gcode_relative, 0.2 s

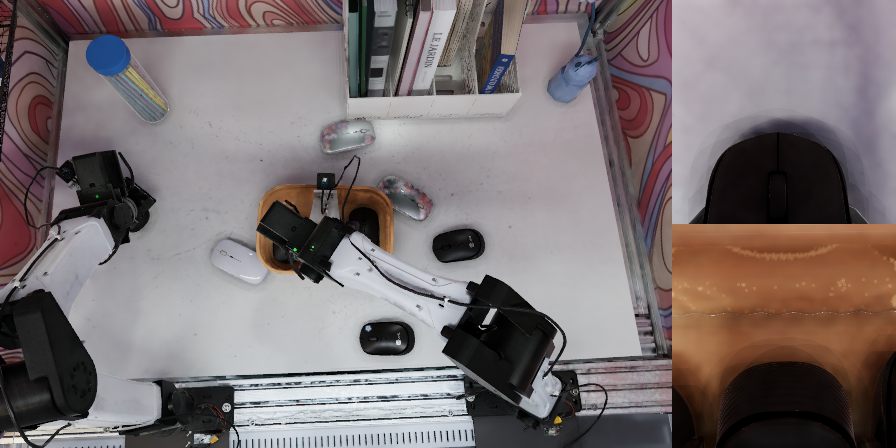R 297 29 22, 34 -3 -94, -8 -100 1, 69. L 368 417 15, 32 36 -88, 75 -66 0, 59. Camera 131 17 834, 22 -1 -97, -4 -100 0

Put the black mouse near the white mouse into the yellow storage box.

T1 G91 G1 X-0.2 Y-0.1 Z0.6 A0.1 B-0.3 C-0.3 S74.4
T2 G91 G1 X0.0 Y0.0 Z0.0 A0.2 B0.1 C0.1 S18.5
